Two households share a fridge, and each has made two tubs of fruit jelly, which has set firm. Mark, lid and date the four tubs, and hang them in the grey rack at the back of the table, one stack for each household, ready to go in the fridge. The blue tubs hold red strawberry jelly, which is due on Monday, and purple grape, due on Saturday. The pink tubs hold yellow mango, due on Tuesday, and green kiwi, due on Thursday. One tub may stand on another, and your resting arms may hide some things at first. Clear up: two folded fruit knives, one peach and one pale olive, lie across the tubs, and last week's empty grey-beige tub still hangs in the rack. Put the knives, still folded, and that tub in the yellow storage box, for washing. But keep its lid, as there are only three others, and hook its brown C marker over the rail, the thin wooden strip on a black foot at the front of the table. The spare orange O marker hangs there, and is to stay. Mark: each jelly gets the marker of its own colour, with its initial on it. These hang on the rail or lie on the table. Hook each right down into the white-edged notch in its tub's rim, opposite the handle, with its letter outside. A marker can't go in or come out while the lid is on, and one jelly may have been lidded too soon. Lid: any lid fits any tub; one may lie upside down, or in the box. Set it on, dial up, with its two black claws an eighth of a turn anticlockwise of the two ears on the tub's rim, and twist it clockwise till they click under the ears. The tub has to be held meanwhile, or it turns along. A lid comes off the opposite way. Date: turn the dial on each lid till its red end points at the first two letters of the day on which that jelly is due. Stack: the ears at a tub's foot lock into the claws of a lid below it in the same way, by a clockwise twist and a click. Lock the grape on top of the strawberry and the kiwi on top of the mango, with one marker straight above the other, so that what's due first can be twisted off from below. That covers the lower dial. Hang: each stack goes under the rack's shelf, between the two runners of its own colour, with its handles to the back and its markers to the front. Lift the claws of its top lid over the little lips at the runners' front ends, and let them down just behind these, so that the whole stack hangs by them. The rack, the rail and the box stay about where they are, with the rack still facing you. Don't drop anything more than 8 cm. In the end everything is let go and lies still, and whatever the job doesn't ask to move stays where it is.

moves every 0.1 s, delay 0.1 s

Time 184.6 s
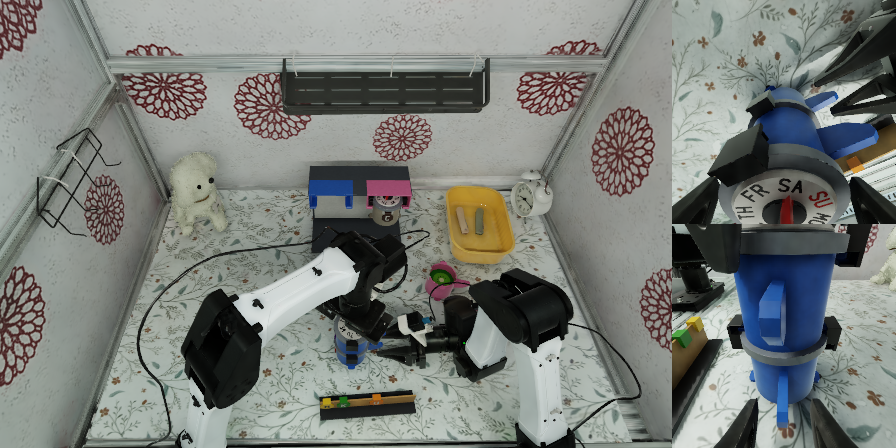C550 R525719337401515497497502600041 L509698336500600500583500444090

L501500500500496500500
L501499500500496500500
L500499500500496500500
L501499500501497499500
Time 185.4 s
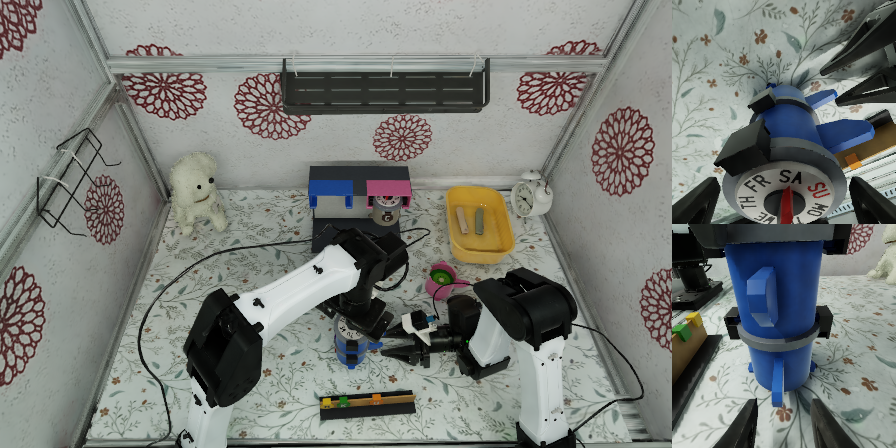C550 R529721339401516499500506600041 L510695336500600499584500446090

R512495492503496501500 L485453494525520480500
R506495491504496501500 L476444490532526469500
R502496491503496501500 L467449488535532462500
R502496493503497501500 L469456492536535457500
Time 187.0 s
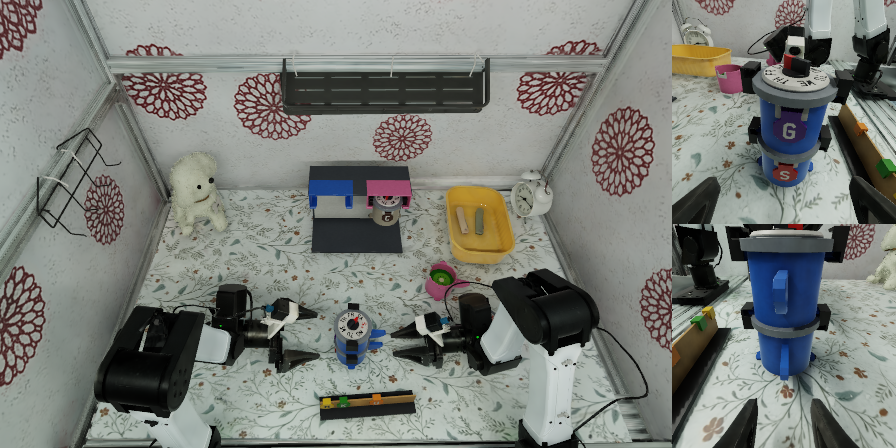C550 R534719337401515496497501600041 L493708337599516506507494400090

L510484499508505493500
L503479500510503494500
L501482499509503496500
L500486497507503496500
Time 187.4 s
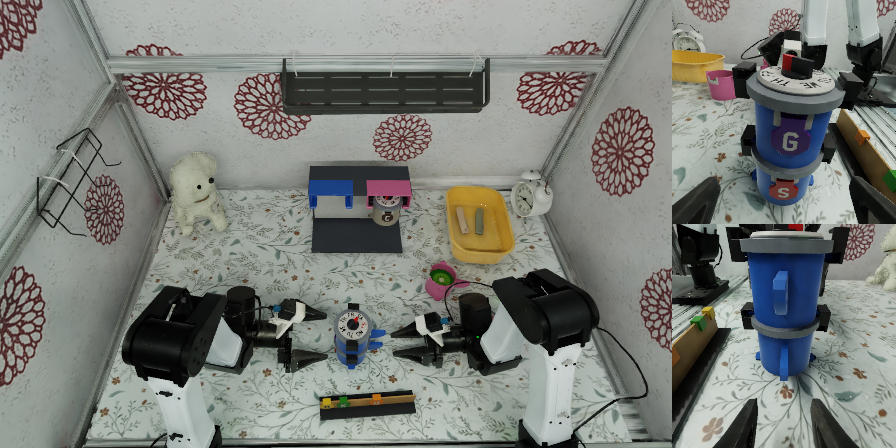C550 R534719337401515497497501600041 L496708337599511503504494400090

L500488495506504497500
L500490495505503497500
L500493497504502498500
L500496498
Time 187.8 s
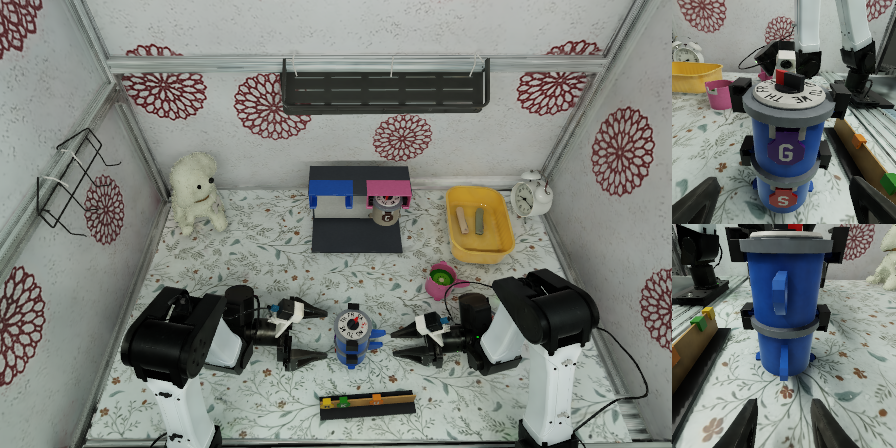C550 R534719337401515497497502600041 L497705337600508501501498400090

hold
hold
hold
hold
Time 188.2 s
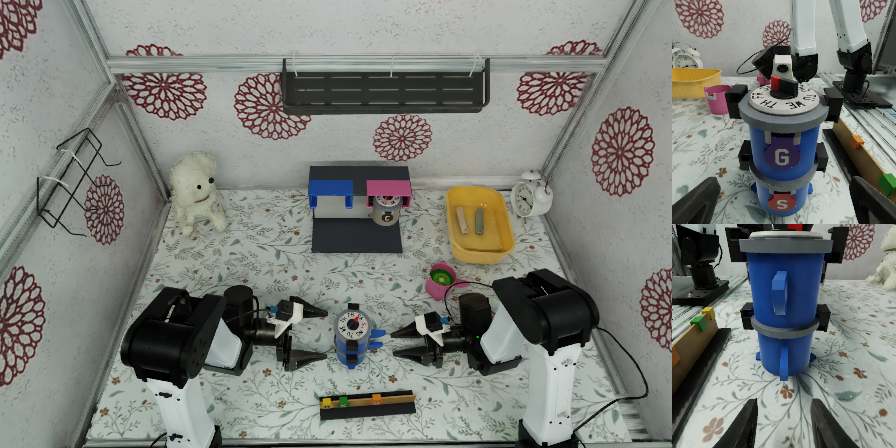C550 R534719337401515497497502600041 L497704336600507501501500400090

L512498505502501500500
L524494509505502499500
L531495510504501499500
L531500512502498500500
L525507509498495501500
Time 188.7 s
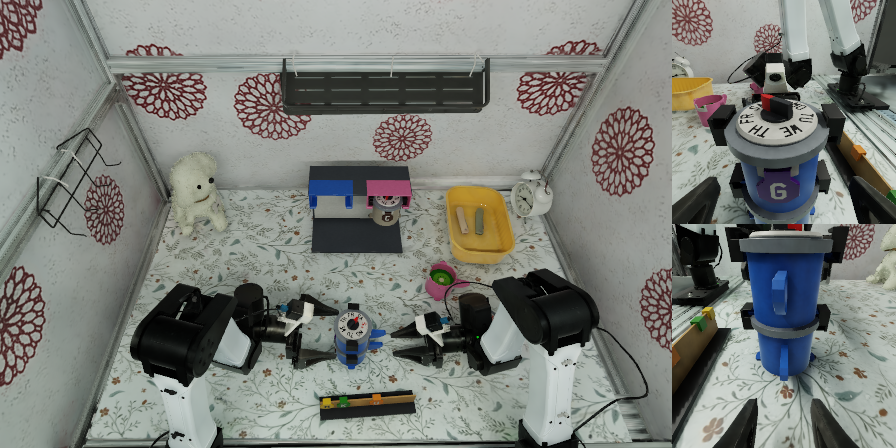C550 R534719337401515496497502600041 L503703336600506495495503400090

L522510508496495501500
L516512507496495502500
L512511507497496502500
L507507509499496501500
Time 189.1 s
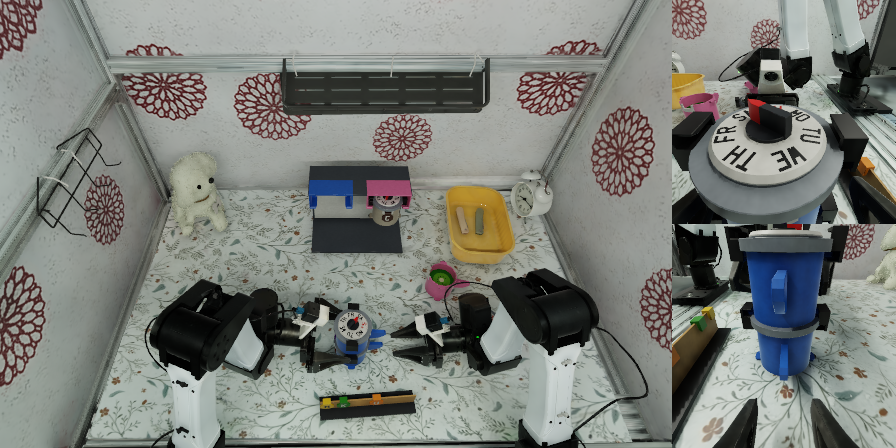C550 R534719337401515496497502600041 L509705334600507495495500400090

L504507509499496501500
L503506509499496501500
L503506509500497501500
L503506508500497501500
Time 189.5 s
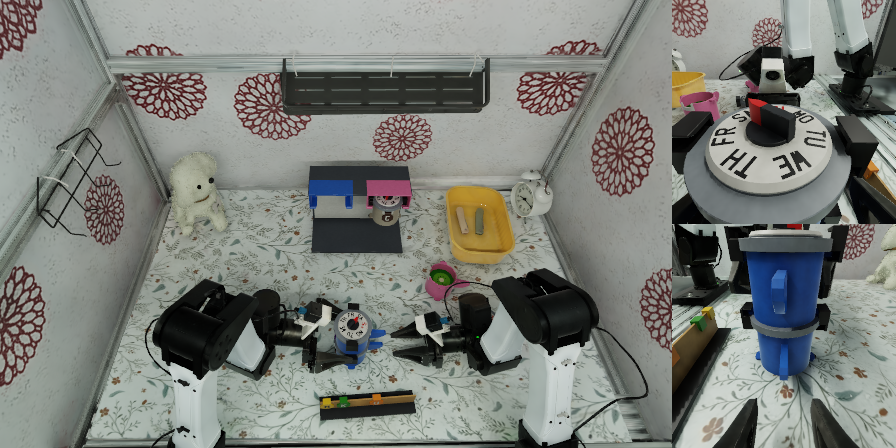C550 R534719337401515496497502600041 L510705335600507496496499400090

L502506508500497501500
L502505506
L501503504
L501501503
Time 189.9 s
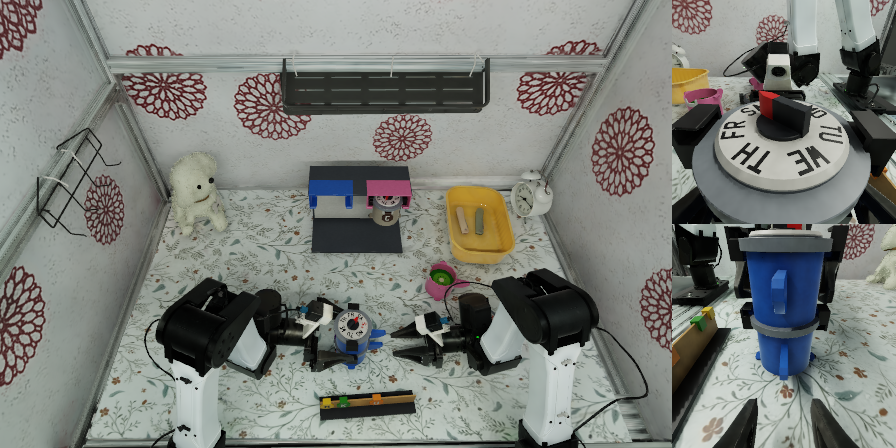C550 R534719337401515497497502600041 L511706336600508498498499400090

hold
hold
hold
hold
L500500499500500500460
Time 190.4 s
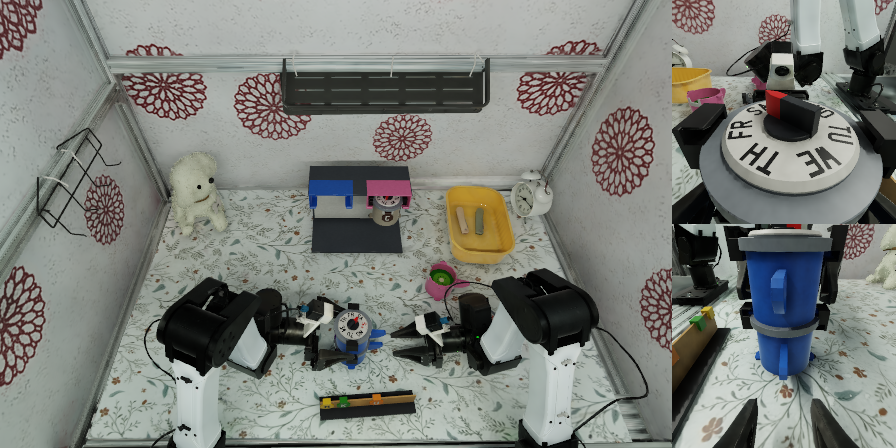C550 R534719337401515497497502600041 L511706337600508499499499400090

L500500499500500500460
L500500499500500500460
L499500500500500500460
L499500500500500500460
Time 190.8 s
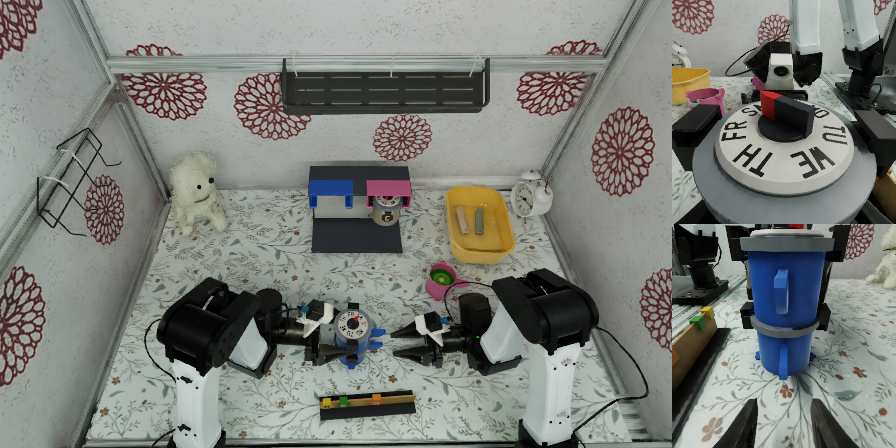C550 R534719337401515497497502600041 L511706337600508498498499400068

L499500500500500500460
L498487503498494501490
L497475506496487502490
L493463518498474501490
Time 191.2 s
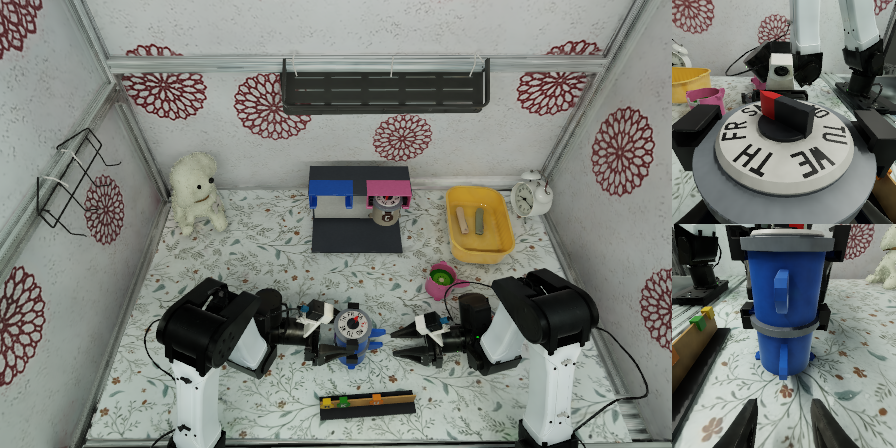C550 R534719337401515497497502600041 L511706337600509500501498400068

L490454531502464499490
L486458544506456497490
L482463552507452496490
L478479555505450497490
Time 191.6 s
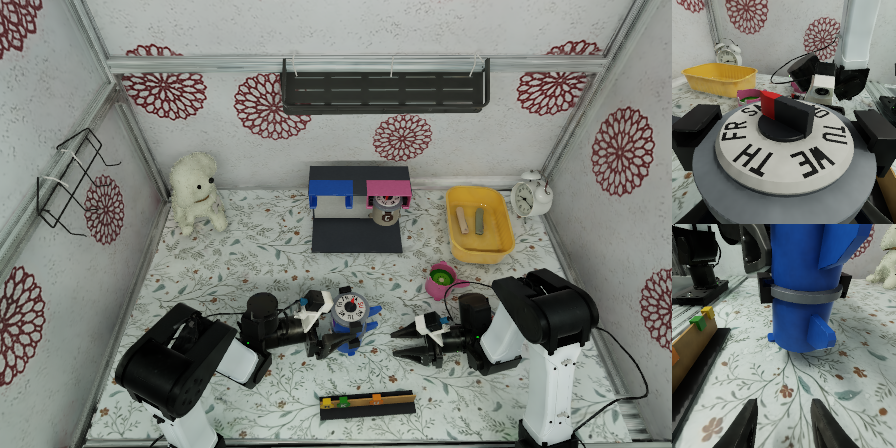C550 R534719337401515497497502600041 L508698343594513531532497405068

L475488556504448498490
L474483556506448496490
L473478558508447495490
L473475559509447495490
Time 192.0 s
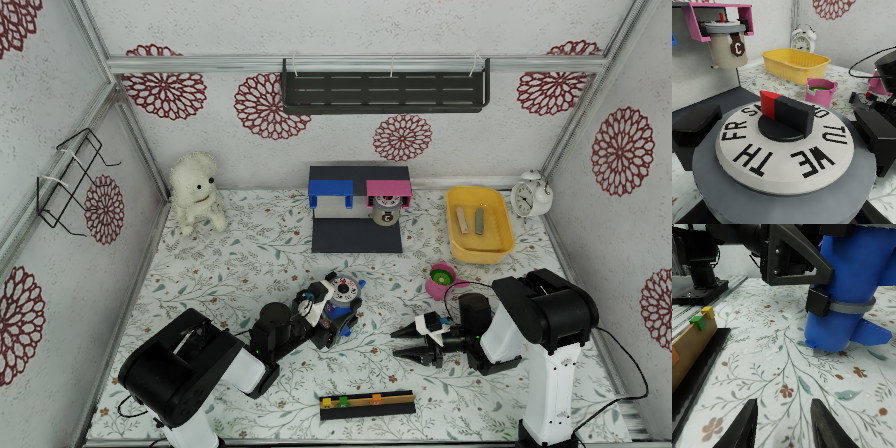C550 R534719337401515497497502600041 L503703355570522568570500429068

L473469560511447495490
L474468561511448495490
L474471559510449495490
L479470563510457494490
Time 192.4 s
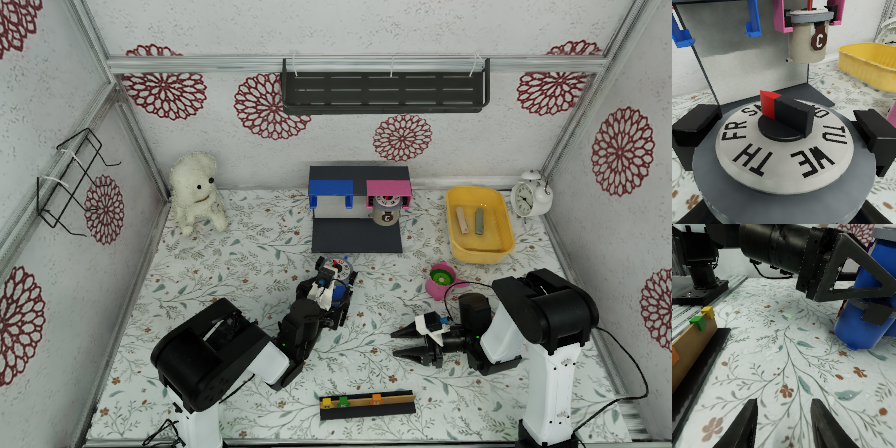C550 R534719337401515497497502600041 L499705370531523592594508466068

L482469565510464493490
L490468556510478492490
L494468548510489491490
L496469533509495491490
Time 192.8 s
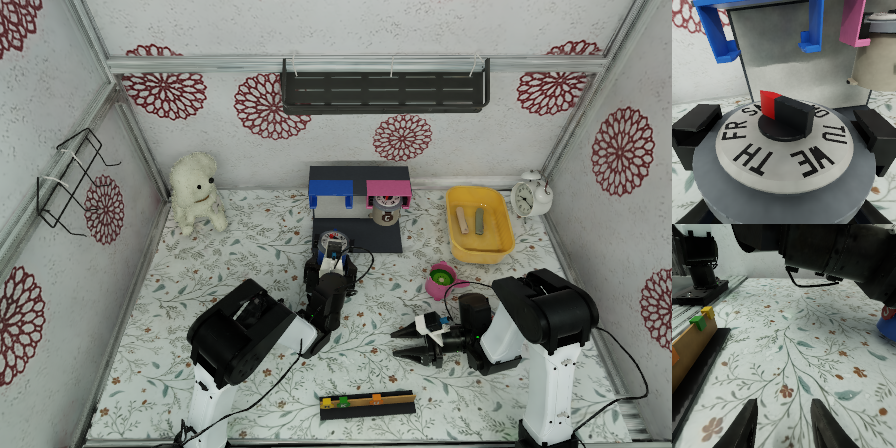C550 R534719337401515497497502600041 L498704388503519598599510495068

L500469525510497491490
L506467519510499491490
L509465516511500491490
L507465513511500491490
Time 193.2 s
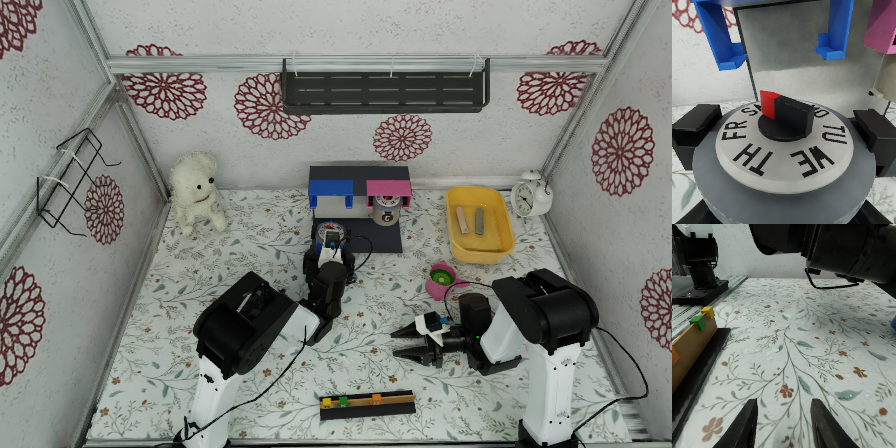C550 R534719337401515497497502600041 L496704394500519598599510498068

L504466511510500491490
L503466509510500491490
L503466509510499491490
L503466509510499491490
L502466509510499491490
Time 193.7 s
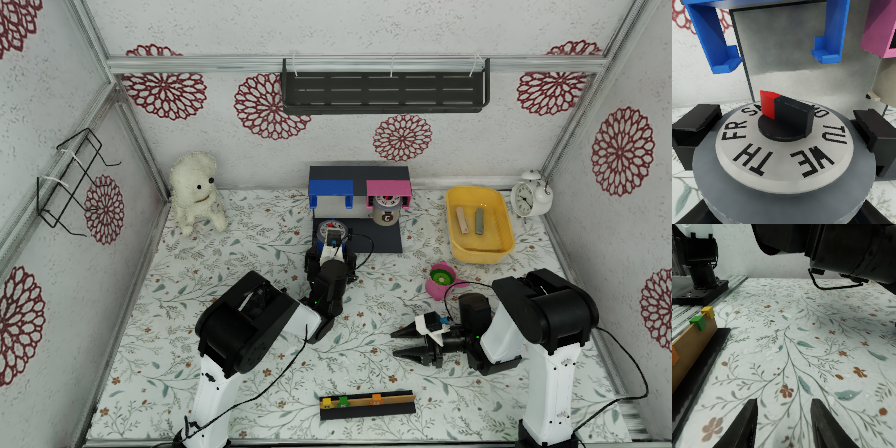C550 R534719337401515497497502600041 L497704395501518598600509498068

L502468508509499492490
L500473505508499493490
L499479503506499494490
L499484501505500496490
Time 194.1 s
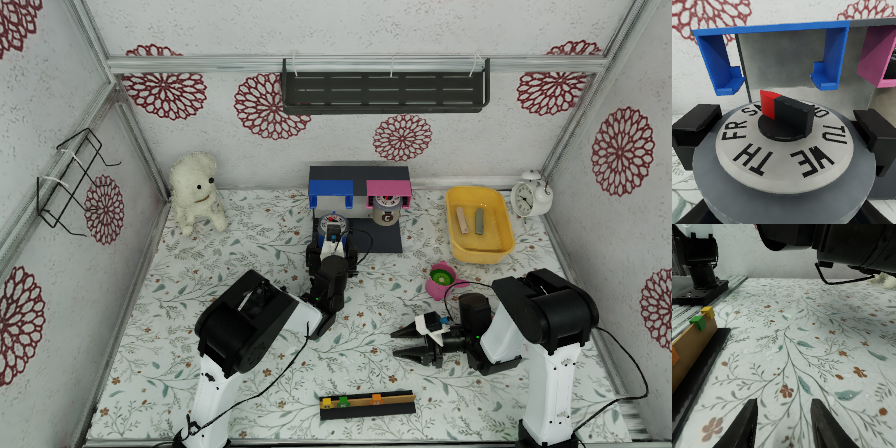C550 R534719337401515497497502600041 L498699396501513599600505499068

L500487500503500497490
L500490500
L500492500
L500494500
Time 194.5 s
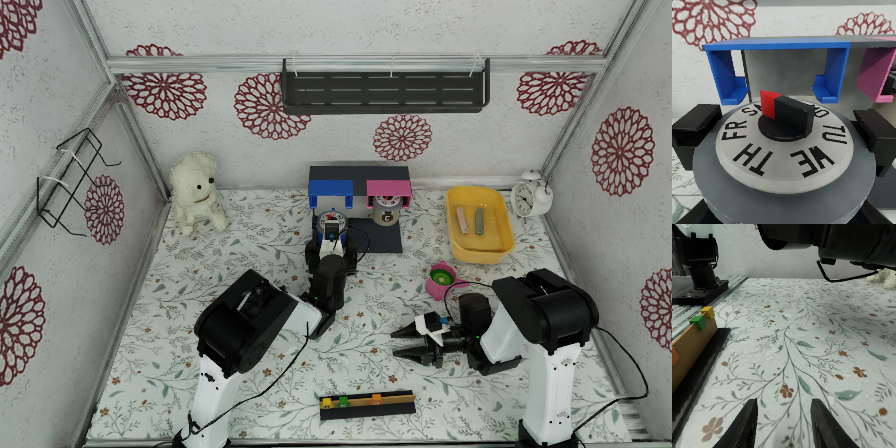C550 R534719337401515497497502600041 L498697397501511599600502499068

L500497500
hold
hold
L501502500
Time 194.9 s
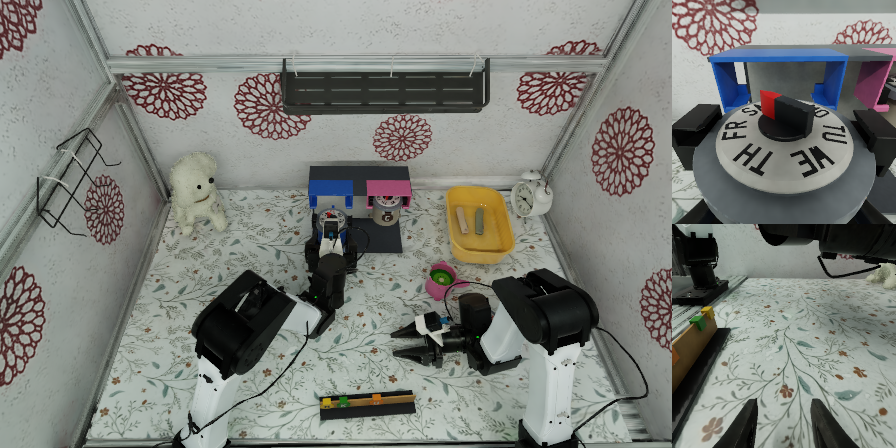C550 R534719337401515497497502600041 L498695397501510600600502499068

L501502500
L501502500
L501502500
L501502500
L501502500
L500502499
L500502499
L500502499
L500502499
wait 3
L499501502
L498502504499499500490
L498501505
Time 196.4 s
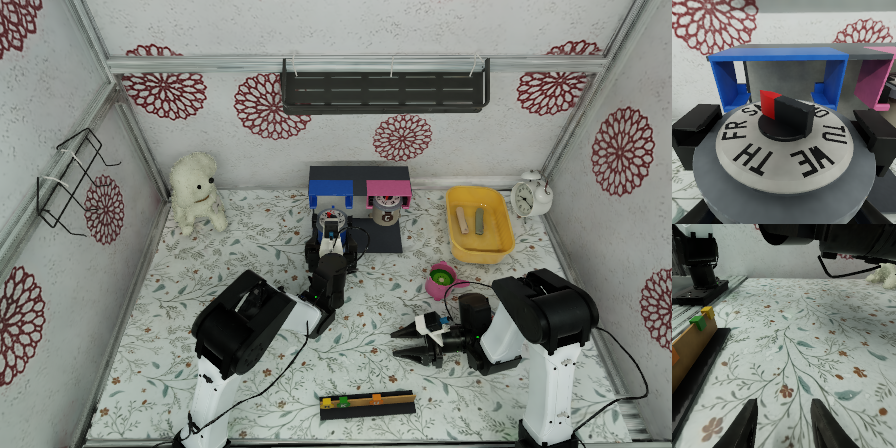C550 R534719337401515497497502600041 L498695397501510599600502499068

L497501507499498500490
L497500508500497499490
L497501509
L497502509
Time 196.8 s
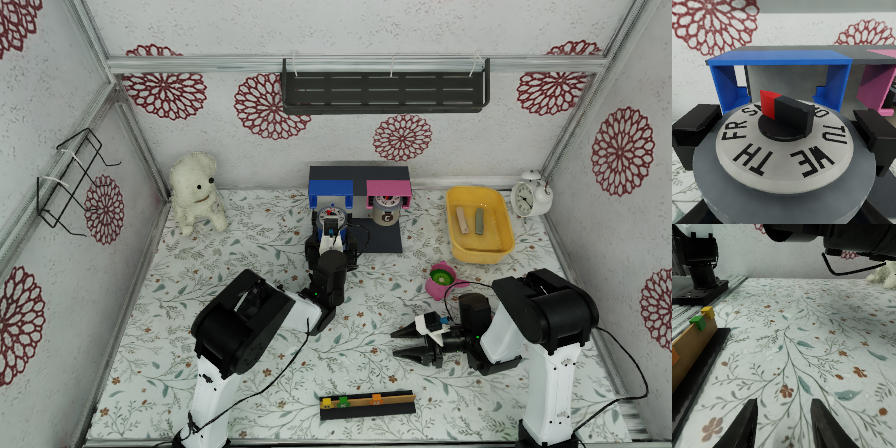C550 R534719337401515497497502600041 L498694398500510599600501500068

L497504508499497500490
L497508506498497500490
L497510504
L497512503498498501490
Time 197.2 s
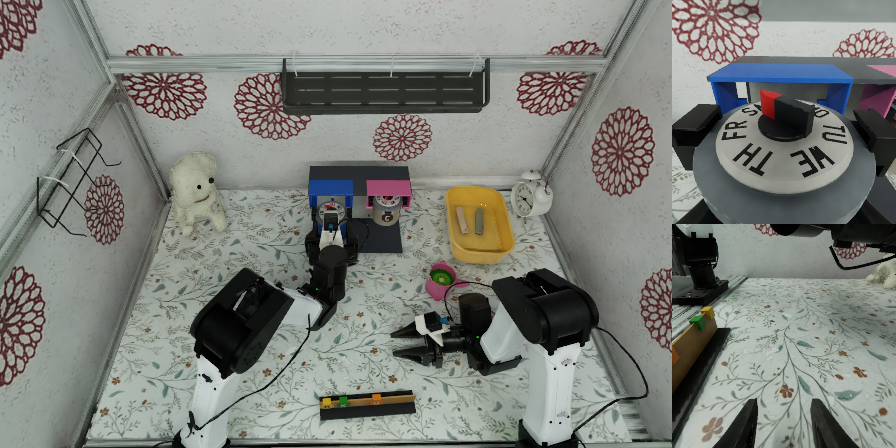C550 R534719337401515497497502600041 L498692400499509600600499501068

L497512503498498501490
L496511503
L497511503
L497511502
L498511502
L498510501
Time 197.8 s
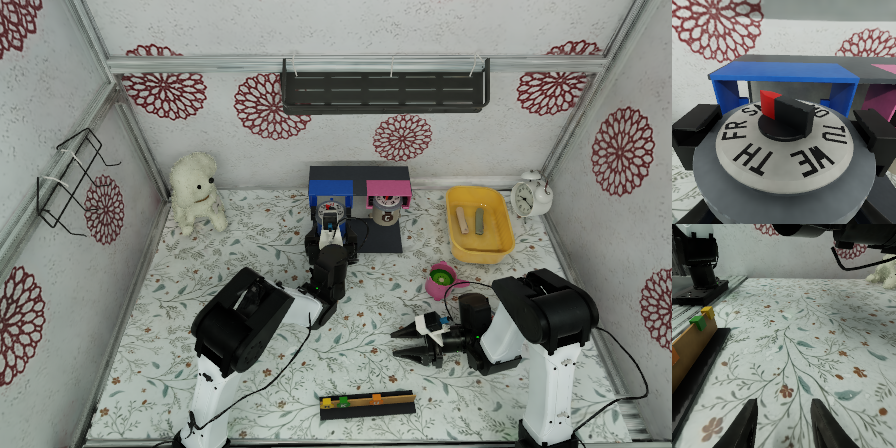C550 R534719337401515497497502600041 L497693401498510600600499502068

L499505500
hold
hold
hold
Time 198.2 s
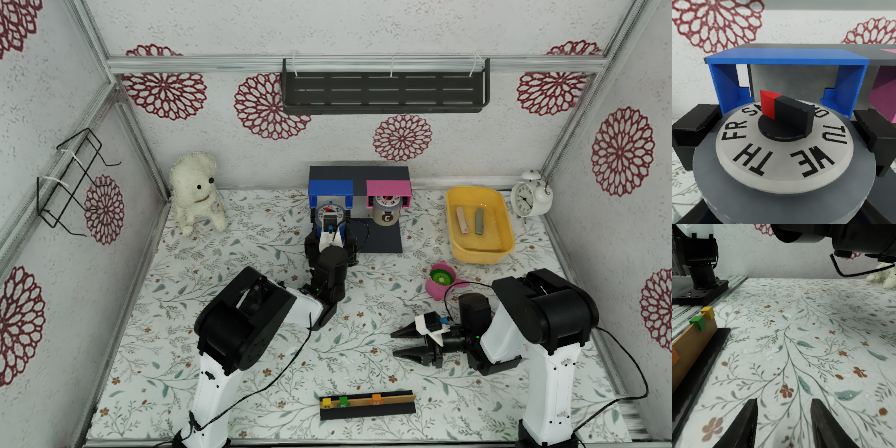C550 R534719337401515497497502600041 L497695401497511599600500503068

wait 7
L500499504
L500500508
L500499511
L500501513
L500506509
L502509505498502502490
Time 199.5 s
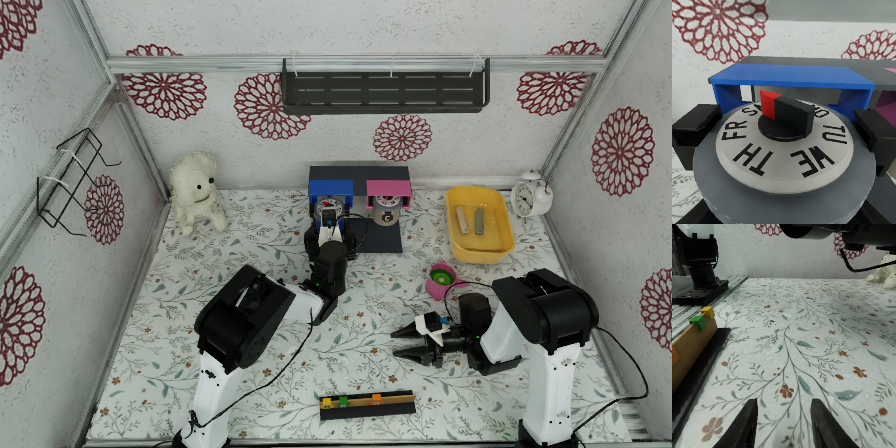C550 R534719337401515497497502600041 L496692404496508600600498504068

L503511502497502503490
L504511501497502503490
L503510501498502502490
L504509501498502502490
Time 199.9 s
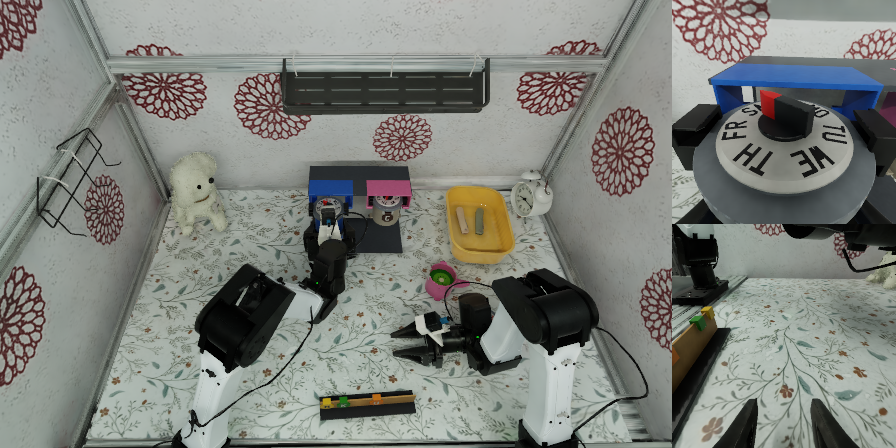C550 R534719337401515497497502600041 L496693404495509600600499505068

L503508501498502502490
L502504501
hold
hold
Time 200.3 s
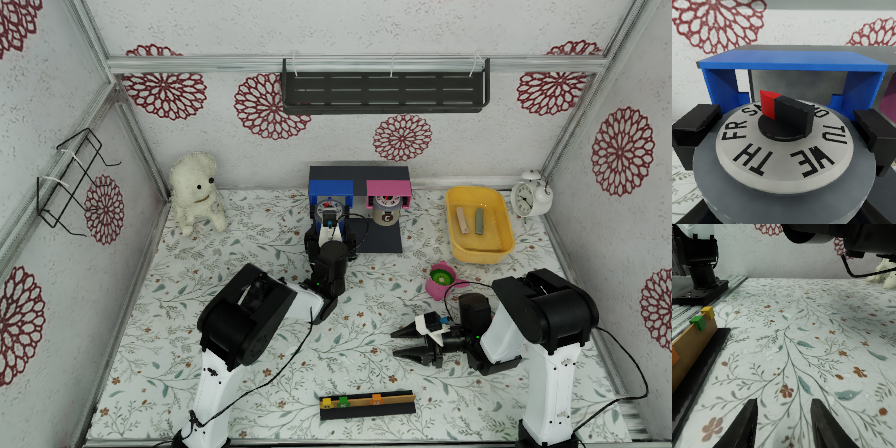C550 R534719337401515497497502600041 L497695404496511599600500504068

hold
hold
hold
hold
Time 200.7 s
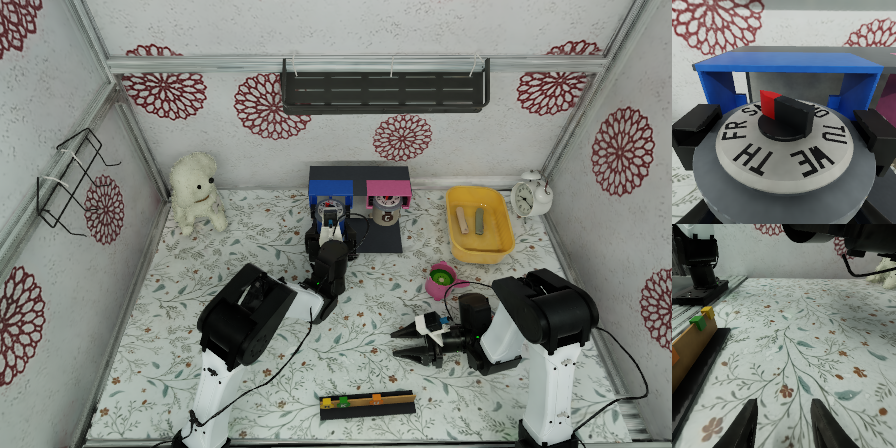C550 R534719337401515497497502600041 L497695405497511599600501503068

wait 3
L501500502
L501500504
L501500504
L501501503
L501503501
L501503500
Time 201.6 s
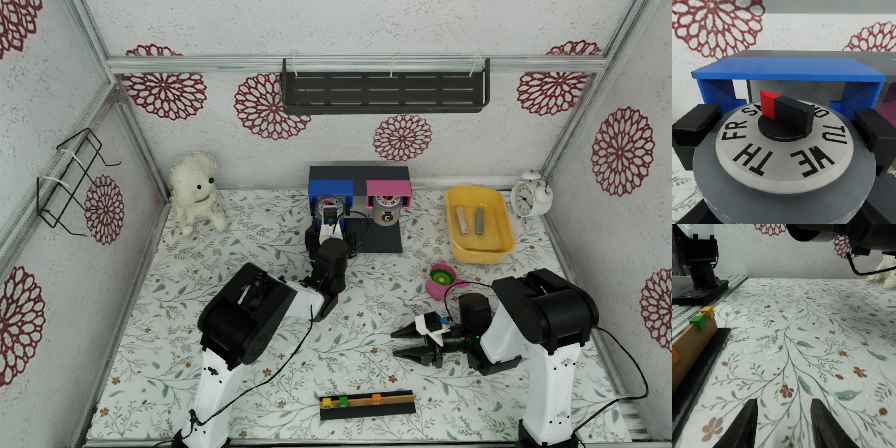C550 R534719337401515497497502600041 L497694406497510599600500503068

L501503500
L501502500
L501502500
hold
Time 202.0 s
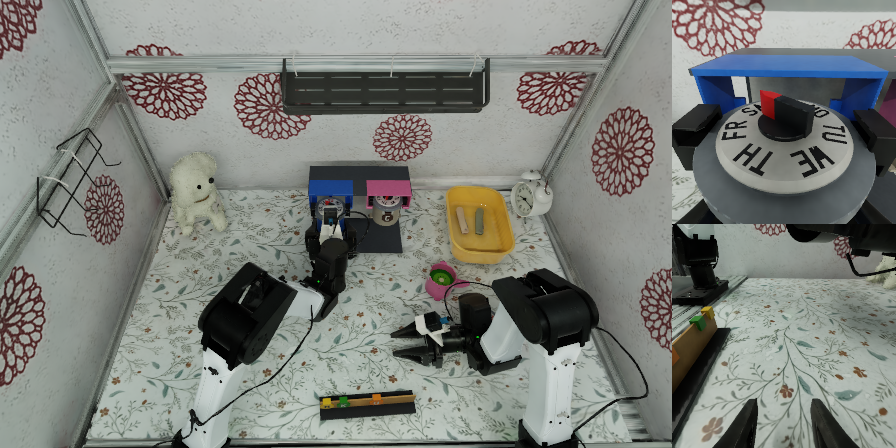C550 R534719337401515497497502600041 L497695406497510599600500503068

hold
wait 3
L500500501
L500500503
L501500503
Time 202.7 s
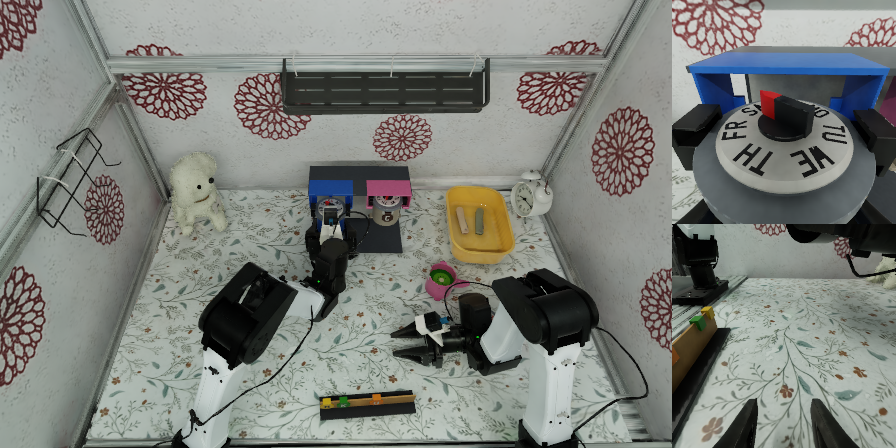C550 R534719337401515497497502600041 L497695406497511599600501503068

L500500503
hold
hold
L498501501
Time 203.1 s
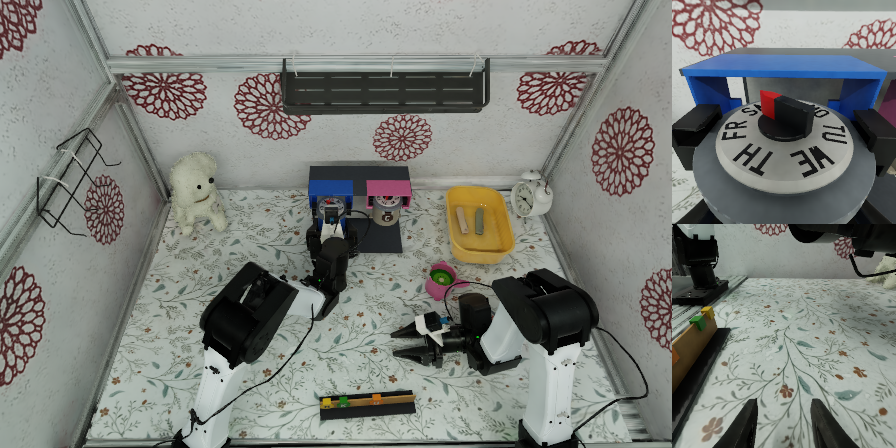C550 R534719337401515497497502600041 L497695406497510599600500503068

L498501501
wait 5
L500500503
L500501507
L500500509
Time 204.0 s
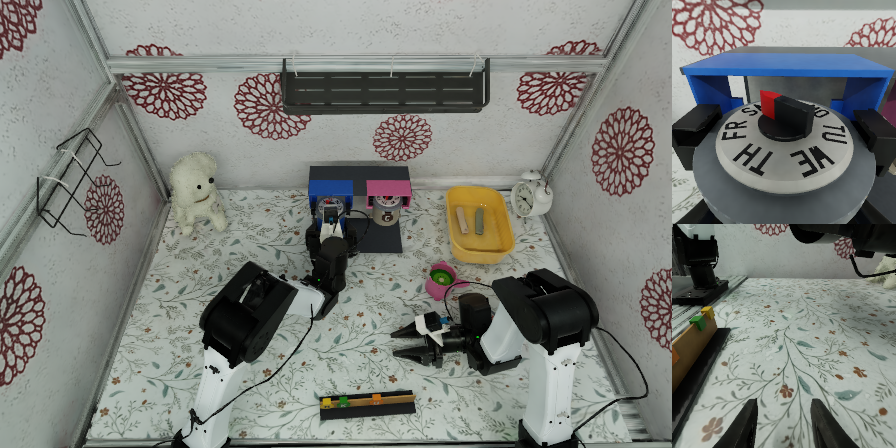C550 R534719337401515497497502600041 L497695407497511599600501503068

L499500510
L500499506
L500499503
hold
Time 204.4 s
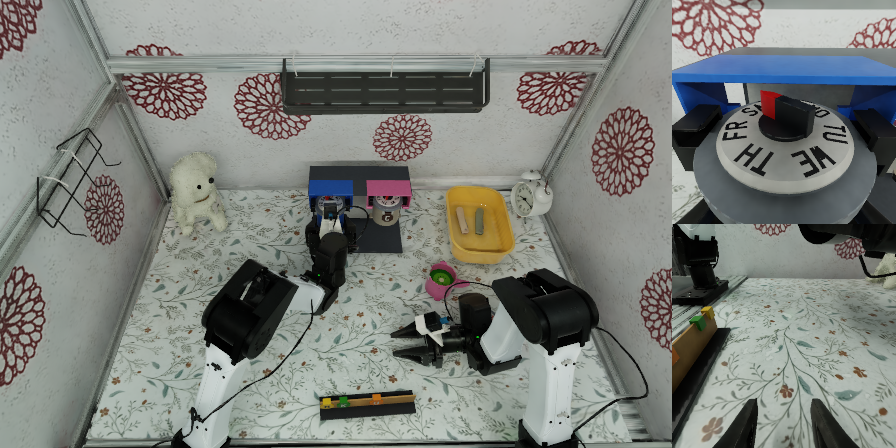C550 R534719337401515497497502600041 L497695410496511599600500504068

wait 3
L500500505
L500501509500501500490
L500500513
L500501514
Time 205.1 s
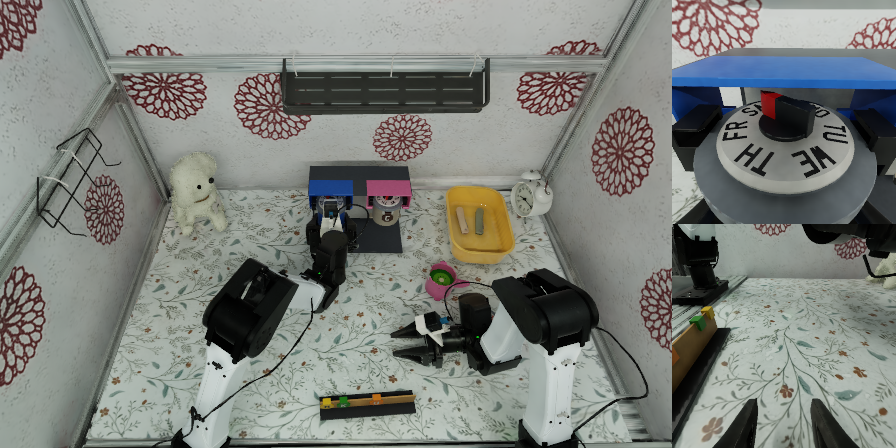C550 R534719337401515497497502600041 L497695412497511599600500503068

L500501513
L501501511
L501504507
L501507503
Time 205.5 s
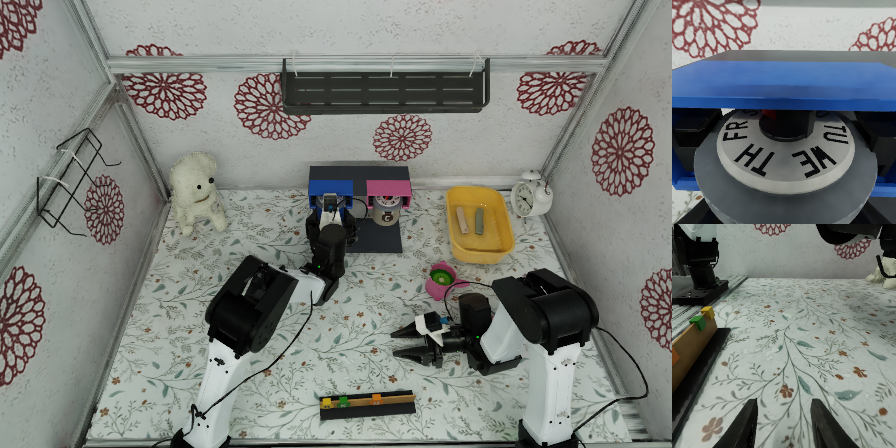C550 R534719337401515497497502600041 L497696416497511599600500503068

L501507501
L500504500
L500503500
L500502500
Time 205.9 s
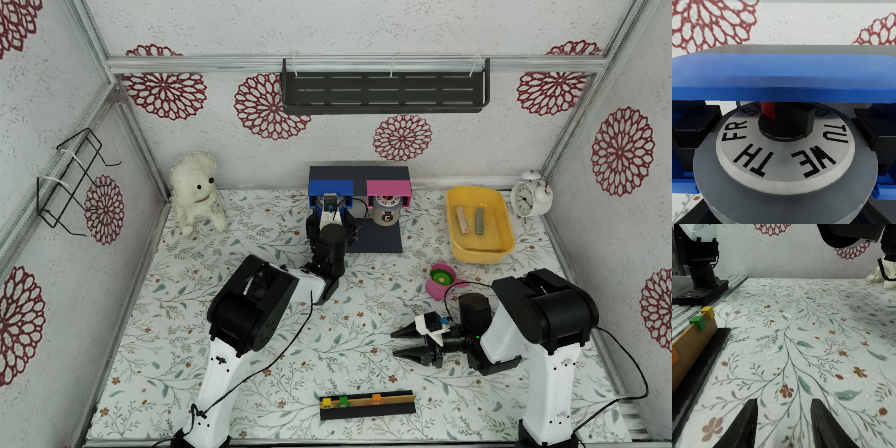C550 R534719337401515497497502600041 L497697416497511599600500503068

L500502500
L500503500
L500502500
L500502500
L500502500
L500502500
L500502499
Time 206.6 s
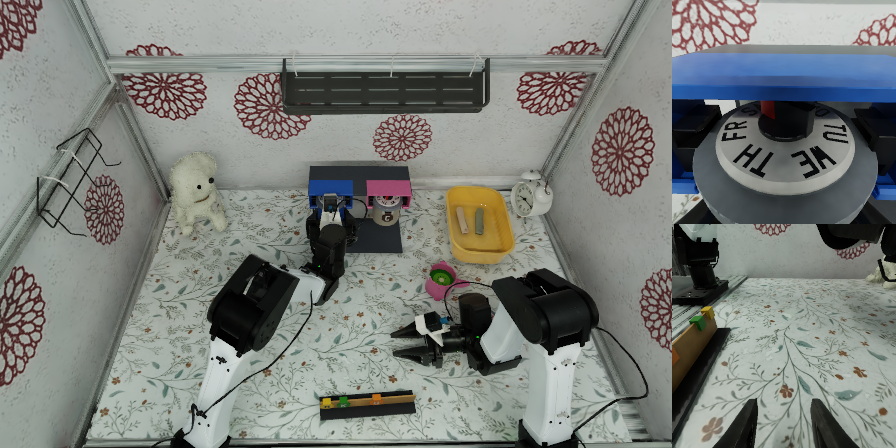C550 R534719337401515497497502600041 L497697416497510599600500502068

hold
L500502499
R499489514503514499500 L500502499500501500521
R497477528505528499500 L500502499500501500521
R501473539502545498510 L500502499500500500519
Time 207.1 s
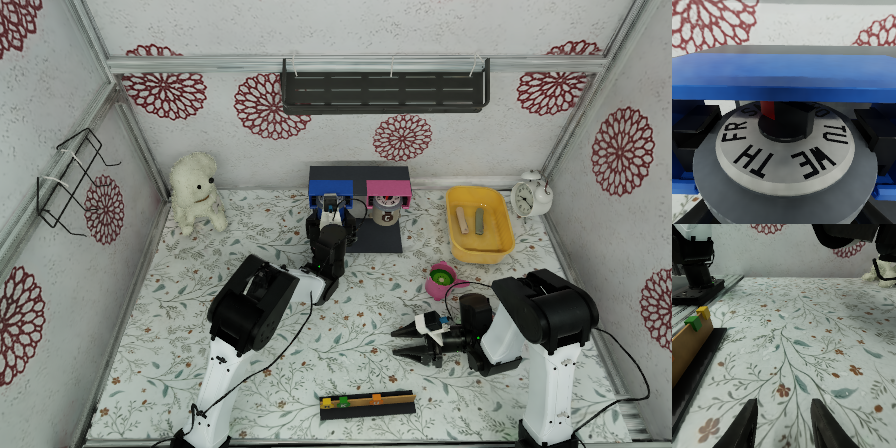C550 R534719338401517502503503600041 L497696417498509600600499502077

R504469547500554498510 L500509499497500502500
R511471551499561497515 L501501483498499499500
R518477553497564495510 L503493468500499497500
R522479553497566495514 L502495454
